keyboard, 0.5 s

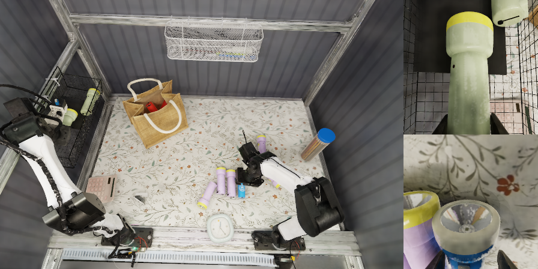R 189 934 323, -15 99 1, 99 15 -6, 50. L -503 657 408, -24 83 50, 95 30 -4, 38. Camera 968, 0 85 53, 100 0 0

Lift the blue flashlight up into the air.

R> s1 k1 x8 L> a4 f11 x38
